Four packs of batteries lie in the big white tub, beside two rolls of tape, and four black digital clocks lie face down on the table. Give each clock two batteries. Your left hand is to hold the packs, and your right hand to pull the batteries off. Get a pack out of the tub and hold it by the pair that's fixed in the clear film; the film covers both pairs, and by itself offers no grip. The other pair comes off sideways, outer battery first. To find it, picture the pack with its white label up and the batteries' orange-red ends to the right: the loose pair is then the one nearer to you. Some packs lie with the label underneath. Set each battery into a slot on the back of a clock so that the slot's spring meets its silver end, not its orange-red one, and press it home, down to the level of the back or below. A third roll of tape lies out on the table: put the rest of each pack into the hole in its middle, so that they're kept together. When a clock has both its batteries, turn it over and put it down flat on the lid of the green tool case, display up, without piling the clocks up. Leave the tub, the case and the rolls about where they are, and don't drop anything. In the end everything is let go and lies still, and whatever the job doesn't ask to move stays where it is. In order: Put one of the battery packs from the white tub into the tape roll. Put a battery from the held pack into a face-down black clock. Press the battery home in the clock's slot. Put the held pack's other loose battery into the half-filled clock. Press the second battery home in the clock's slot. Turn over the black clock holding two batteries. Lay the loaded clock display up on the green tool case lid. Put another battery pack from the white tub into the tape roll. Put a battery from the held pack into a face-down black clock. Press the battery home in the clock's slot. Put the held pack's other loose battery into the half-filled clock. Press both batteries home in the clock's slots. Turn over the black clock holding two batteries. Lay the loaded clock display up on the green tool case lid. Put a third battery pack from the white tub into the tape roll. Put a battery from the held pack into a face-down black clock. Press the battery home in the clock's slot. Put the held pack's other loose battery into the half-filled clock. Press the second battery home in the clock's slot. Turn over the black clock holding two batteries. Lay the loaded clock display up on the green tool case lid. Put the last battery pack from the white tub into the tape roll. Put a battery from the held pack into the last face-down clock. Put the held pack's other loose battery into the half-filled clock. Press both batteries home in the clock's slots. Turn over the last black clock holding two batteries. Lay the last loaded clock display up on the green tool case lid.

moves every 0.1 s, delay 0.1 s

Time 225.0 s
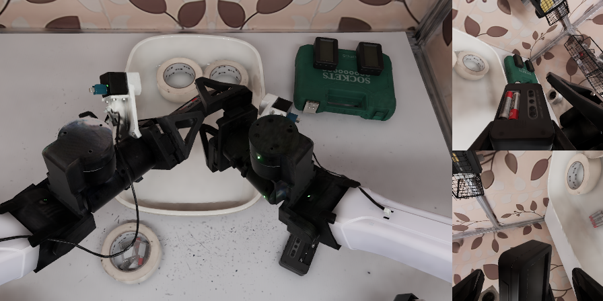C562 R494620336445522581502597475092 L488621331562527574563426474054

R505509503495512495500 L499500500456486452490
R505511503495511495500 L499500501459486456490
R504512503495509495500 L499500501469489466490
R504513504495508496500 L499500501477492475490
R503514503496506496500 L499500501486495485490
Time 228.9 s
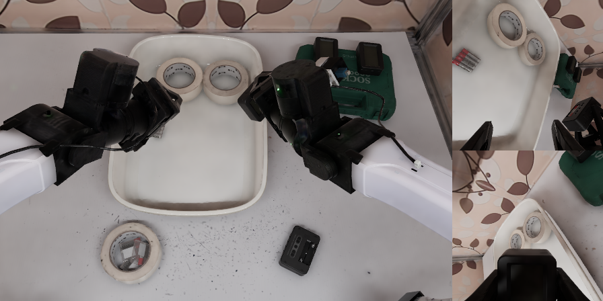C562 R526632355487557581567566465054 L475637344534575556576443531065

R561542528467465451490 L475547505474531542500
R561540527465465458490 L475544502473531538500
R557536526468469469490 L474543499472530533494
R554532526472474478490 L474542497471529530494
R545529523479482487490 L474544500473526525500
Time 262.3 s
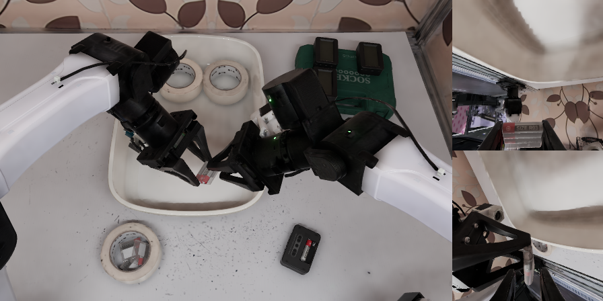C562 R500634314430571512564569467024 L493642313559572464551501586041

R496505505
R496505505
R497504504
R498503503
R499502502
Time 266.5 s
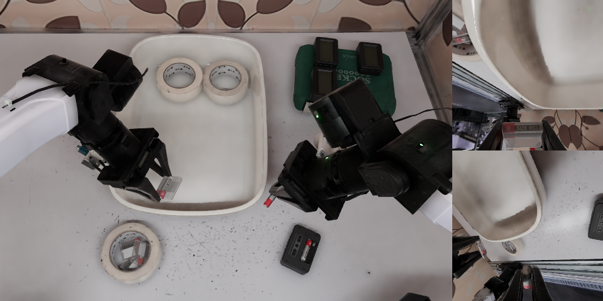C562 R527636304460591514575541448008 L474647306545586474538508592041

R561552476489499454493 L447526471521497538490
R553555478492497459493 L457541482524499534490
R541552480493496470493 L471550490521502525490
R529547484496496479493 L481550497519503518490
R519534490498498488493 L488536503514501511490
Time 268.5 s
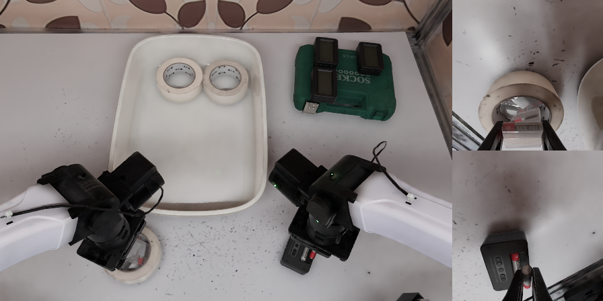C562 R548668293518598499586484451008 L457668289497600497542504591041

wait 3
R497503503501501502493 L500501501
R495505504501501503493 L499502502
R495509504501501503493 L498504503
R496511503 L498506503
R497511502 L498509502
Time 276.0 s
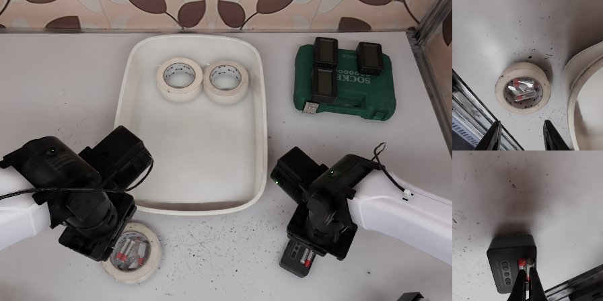C562 R546670293513599496586487451002 L455653289498600496540505591046

R502517490494500499500
R502519486492500499500
R501520484491500500500
R501525481490500500500
R502532479488500500500
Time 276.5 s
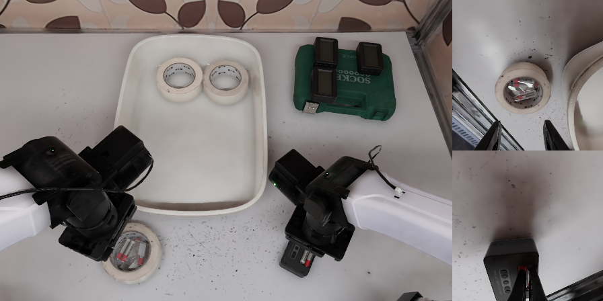C562 R547673292514599495586486451002 L455653289498600496540505591046

R503529479489500500500
R503526479489500500505
R503524479490501500505
R503524480490501500500
R503524480490501500500
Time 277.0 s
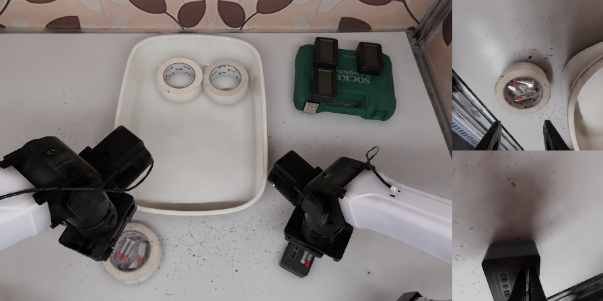C562 R546674292514599494586485452002 L455653289498600496540505591046

R503525480490501500500
R503525479490501500500
R503524479490501500500
R503524480490501500500
R503526479489501500500
R503528477488501500500
R503529475487501500500
R502530475487501501500
R502530475487501501500
R502530475487501501500
R502530475487501501500
R502530475487501500500
R502530475487501500500
R502530475488501500500
R502530475488501501500
R502530475488501501500
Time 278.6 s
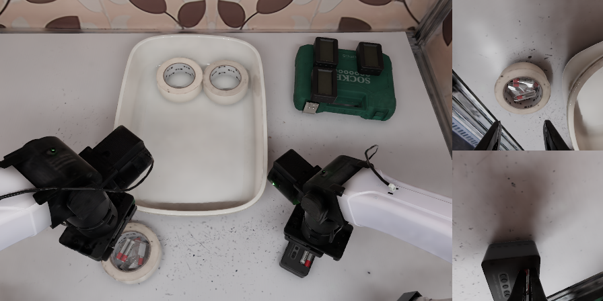C562 R546674292514599493586484452002 L455653289498600496540504591046

R502531474487501501500
R502533472486501501500
R502534470485501501500
R502536469484501501500
R502536469484501501500
R502536469485501502500
R502536469485501502500
R502536469485501502500
R502536469485501502500
R502536469485501501500
R502536469485501501500
R502536469485501501500
R500500500500500500500
hold
R501502497
R499504497
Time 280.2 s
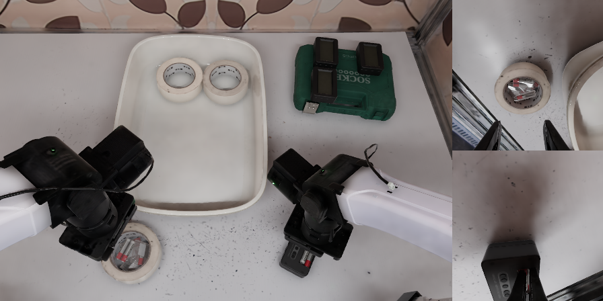C562 R546674292514599492586484452002 L455653289498600496540504591046

R499504497
R500502495500500500500
R500501494502500500500
R502498493501501500500
R503497492500501499500
R504494493
R504491492
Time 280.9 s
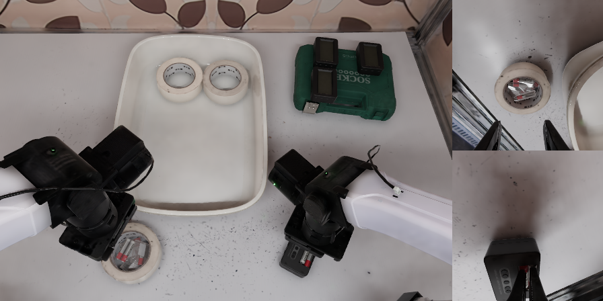C562 R546673292513599494587486452003 L455653289498600496540504591046

R503490494
R500490497500500499500
R499493498
R500495497
R501497497
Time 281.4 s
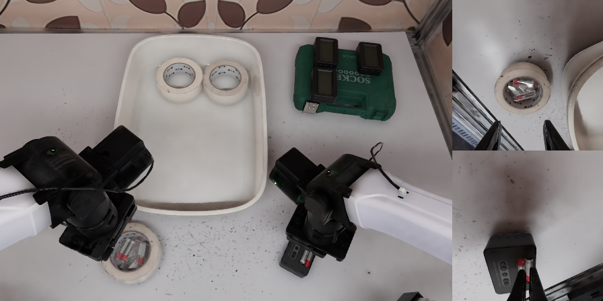C562 R546671292513599494587485452003 L455653289498600496540504591046

R501497497
R500497498
R501497498
R500497498
R501498499
hold
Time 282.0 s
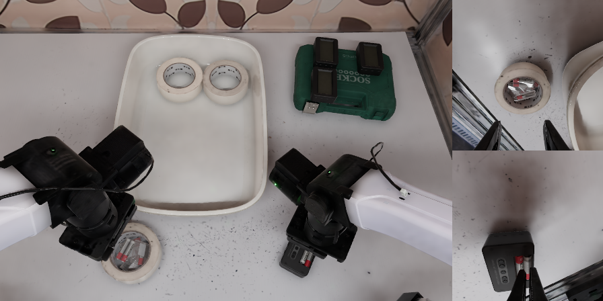C562 R547670291514599494587485452003 L455653289498600496540504591046

hold
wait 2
R501498498 L506498501501504500500
R503495496498500499500 L512496501501508500500
R504485497498502500506 L532498502503522500508
R504477498499504501506 L549500503505534500508
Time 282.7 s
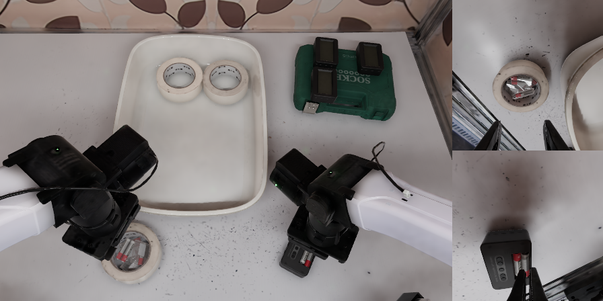C562 R547669291515599493586484452003 L458652290498600497544504589047

R508467511508517509520 L566504503506547500513
R513462522516529517518 L575505505508554500508
R521457534527541527530 L580504506509557500512
R523454541534546532521 L581504505510559500509
R525455544542545535530 L580504505511558501509
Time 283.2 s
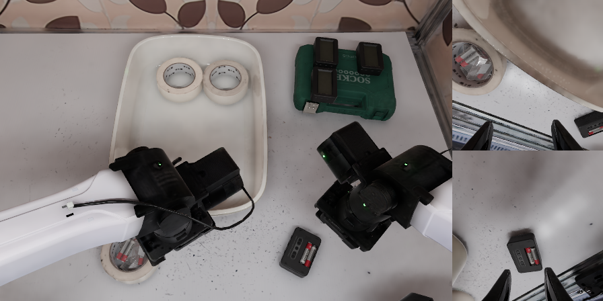C562 R554653299497599515567513426039 L485654291497600504588501547066

R526457546546542535520 L579504504512558502500
R526457546549535532524 L579505504512554503500
R526452548552530529514 L578506504512551503500
R524450546551523523507 L575509504511543503500
R524448544550518518500 L571512503510537503500
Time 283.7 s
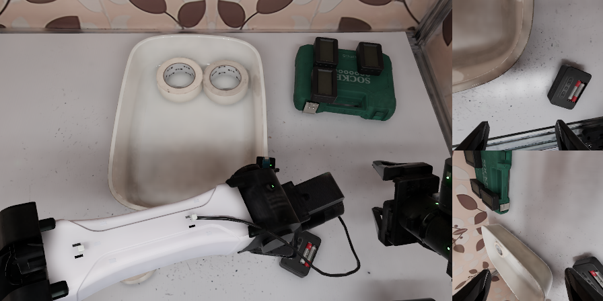C562 R568639309487573567510569428077 L516656294502599516599500486072

R523447541547513513500 L562519503509528501500
R524446537545510509500 L553524502507521500500
R522452532537507505500 L531527502505512500500
R519458528530505503500 L518526502503506500500
R513469522521502501500 L506519502502503501500
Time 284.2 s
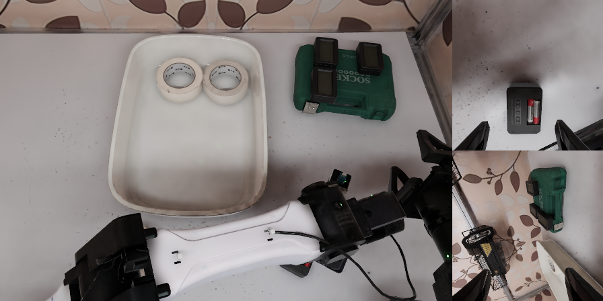C562 R581628321500531595480593470077 L542664296508597523588504453072

R508482516513500500500 L502515501
R503487510510498499500 L500513500
R500488506508497499500 L500512500
R498490505507497498500 L502507501
R497492504506497498500 L502506501
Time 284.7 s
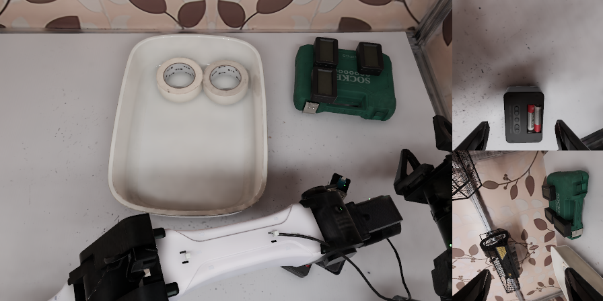C562 R584624325503523597477595479077 L542667296508597523588504452072

R497493504506497498500 L502506501
R498493504506497498500 L502506501
R498493504506498498500 L501506500
R499493503505498498500 L500506499
R499492502504499498500 L500505499
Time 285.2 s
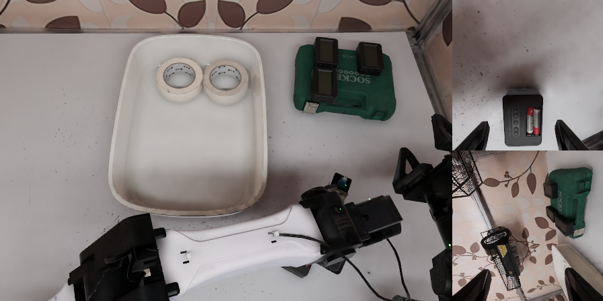C562 R584624326502520598477595481077 L542668296508597524588504452072

R500494501503499499500 L500503499
R500497500
hold
hold
R500502500
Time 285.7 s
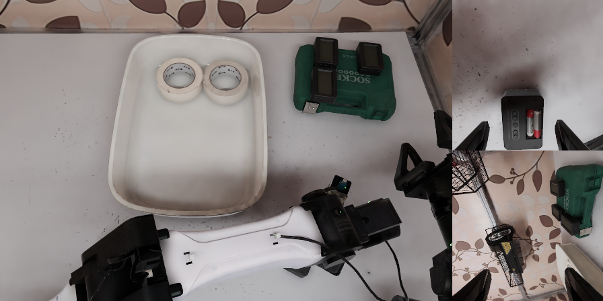C562 R583622326501516599478596484077 L542669296508597524587505451072

R500502500
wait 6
R501502500
hold
L501500501
L502502502500499500500
L502506505500497499500
L503510508500496498500
L503514507500496498500
L502517506500497499500
L502517505
L502515505
L501513505
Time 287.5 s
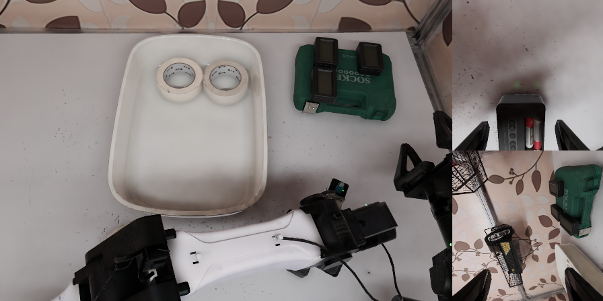C562 R583622326501517599478596484077 L543673296508597524588505452072

L500512504
L500510504
L500508504500498500500
L500506504
L500506504
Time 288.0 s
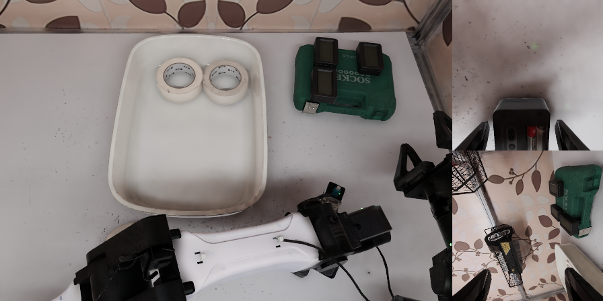C562 R583622326501517599478596484077 L542677296508597524588505452072

L500505504
L500505504
L500504504
L499504504
L499504504
L499504504
L499503504
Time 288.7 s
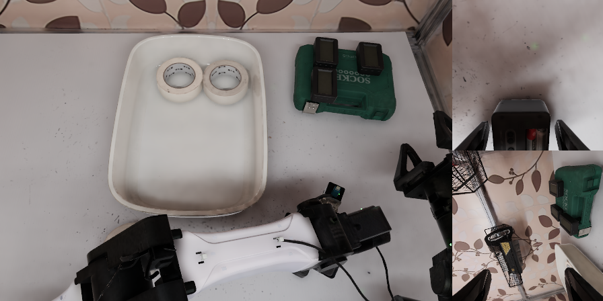C562 R583622326501517599478596484077 L542677296508597524588505453072

L499502503
hold
hold
hold
hold
L500499499500500501460
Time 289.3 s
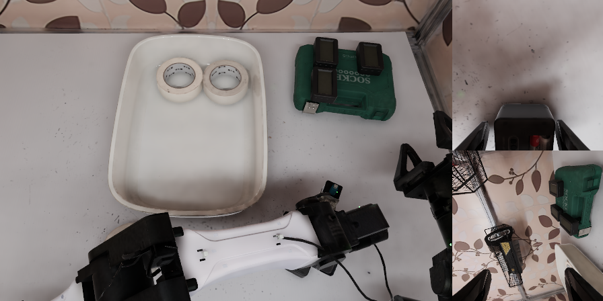C562 R583622326501517599478596484077 L542678297507597524589505454072

L500499499500500501460
L500499499500500501476
L501499499500500500477
L501499500500500500476
L500497499
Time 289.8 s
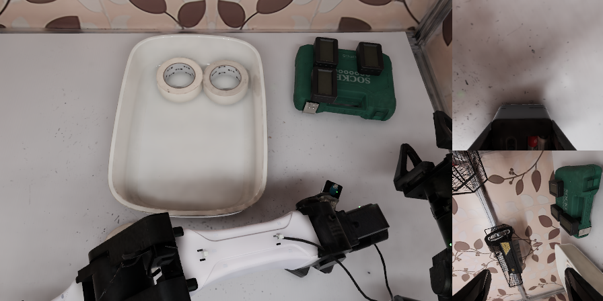C562 R583622326501517599478596484077 L542678297507597524589505454054

L498495499499500501490
L498485499
L498476499
L507458501499494489490
L514444504499488478490
R492503498499498500500 L507431506497482467490
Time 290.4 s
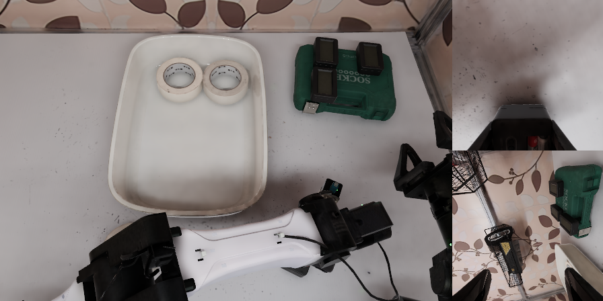C562 R583622326501517599478596484077 L541675297506597523590505456054

R485506495498495500500 L501418510496478458490
R468507490498488500500 L494418512495476453490
R454507485498483500500 L494424513494475450490
R439503481500476500500 L492434512493477449490
R431503479501473500500 L491439511492478448490
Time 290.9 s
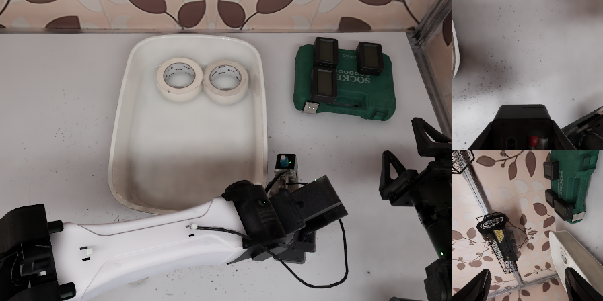C562 R573624323487518598481596480077 L531657299535590526594468485054

R429503478501470500500 L488439511491480446490
R428502478502470500500 L487435512492481444490
R430497478504471501500 L484432512493483443490
R429493478506470502500 L482430511494484442490
R432492481505473503500 L475429511496486442490
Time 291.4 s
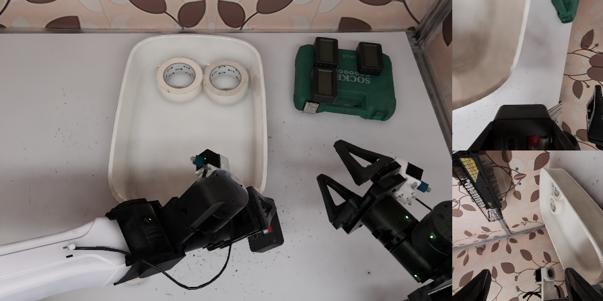C562 R542625313445517582491596475077 L516650302566567534566427517054

R434490482506475504500 L469428511497488443490
R440489483505478504500 L466434512500489451490
R447488485505481504500 L465439512502491458490
R459486489504486504500 L479447509505495469490
R466482491504489505500 L490456507506498478490
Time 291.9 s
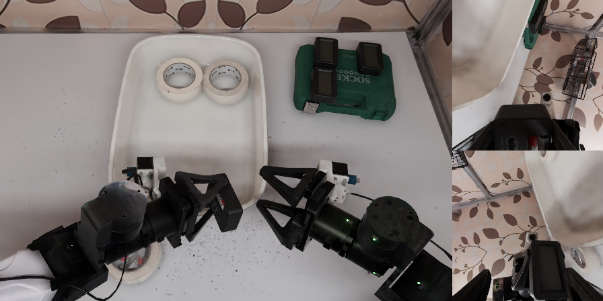C562 R517632304421522557504595469077 L500641307579535550520408534054

R477477495505493505500 L501463502507501484490
R484473498506496506500 L503469497507503488490
R490474500505498506500 L502473496507503490490
R493478500505499505500 L502476496507504491490
R494479501504499505500 L502476496507504492490
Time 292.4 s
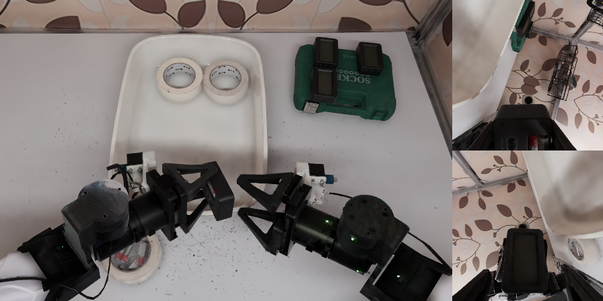C562 R510632302417523550507595469077 L498637309580527553510406534054

R495480501504499505500 L502477495506503492490
R495480502504500505500 L501479496506503493490
R495480501504500504500 L501482497505502494490
R496483501503500504500 L501487498504502496490
R498489501502500503500 L500494499
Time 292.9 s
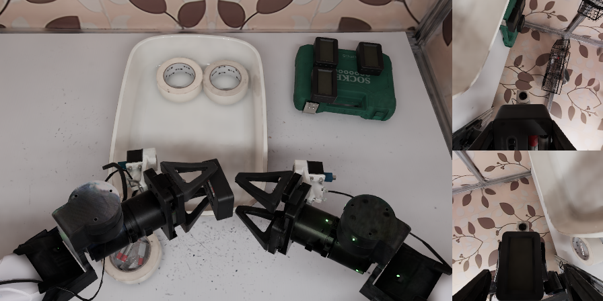C562 R509629302416519550505596472077 L499632308583520551505404529054

R500496501
hold
hold
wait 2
R500500501
R498499502500501500500
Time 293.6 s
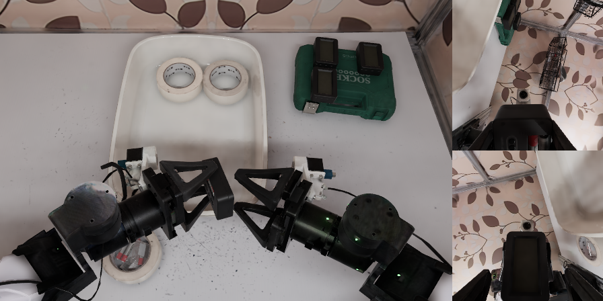C562 R508627302415517550503596473077 L499631308584518551504404527054

R494497501
R489495501
R486494498
R485494497
R488497497
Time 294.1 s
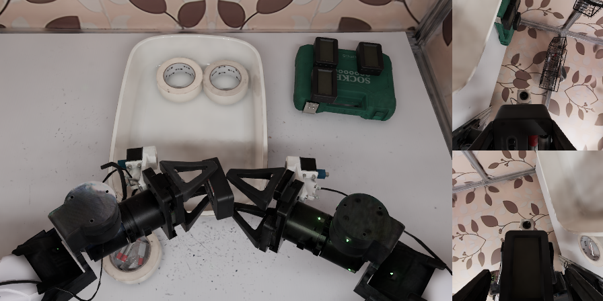C562 R506627302415518550504596472077 L499631308584518551504404527054

R491498498500500500500
R496498500500501500460
R498498500500500500460
R499498500500500500472
R499499500500500500477
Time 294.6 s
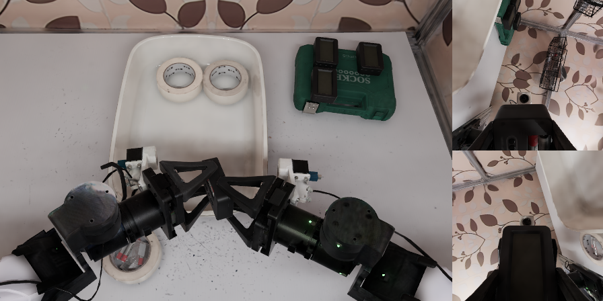C562 R502626301415518550504596472054 L499631308584518551504404527054

R499499499500500500477
R499499499500500500477
L500501500499500500517
L501501500499500500517
L501501500499500500515
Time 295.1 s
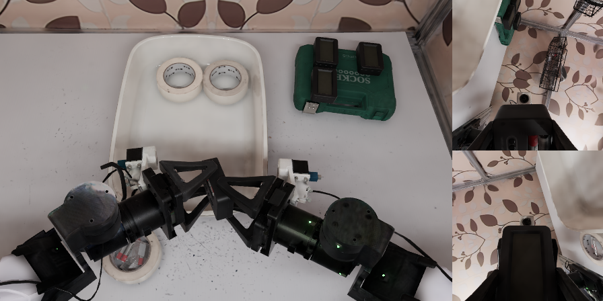C562 R502626300415518550504596472054 L499631308584518551504404527062

L500501500
L500501501
hold
L497503498499500501500
L494505495498500502500
R506504499500501498490 L485506489497500503500
R513508498499502496490 L478508484496501504500
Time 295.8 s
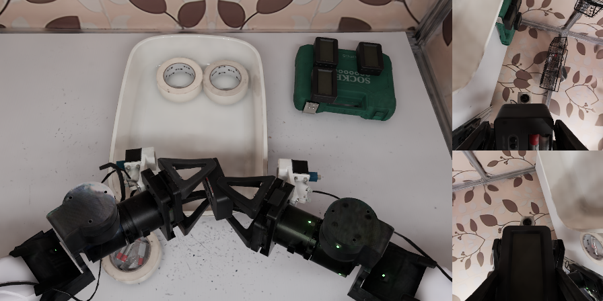C562 R502626300415518550504596472054 L498631307584519551505404528070

R530511507504507491490 L471507481496501504500
R544514518509511486490 L469508479495501505500
R558523535514517476490 L476498483496501504500
R565533544516520467490 L484488487498501503500
R566539548516519458490 L493486493499501502500
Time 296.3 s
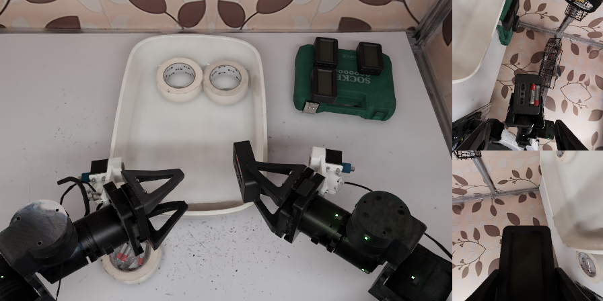C562 R513623306423517561506598480054 L488627302583518553503404527070

R566537550515518452490 L498479498501501500500
R565532551513513448490 L501485500
R564524552511509446490 L501490500
R565521552507504444490 L501494499
R564522550503501444490 L501494499
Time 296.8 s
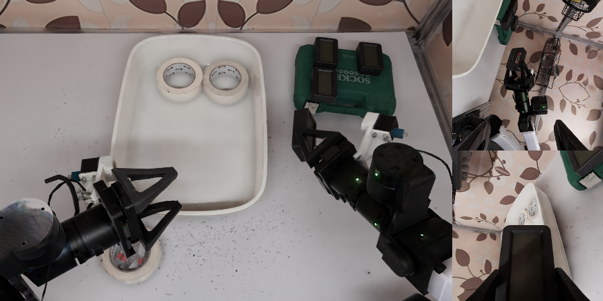C562 R542635331462540583558581488054 L486623300583519553504404528070

R564522550498497446490 L501493499
R564524549494494447490 L501492499
R565524548491492452490 L501492500
R564523547488491457490 L501494500
R561523545488492465490 L501497500
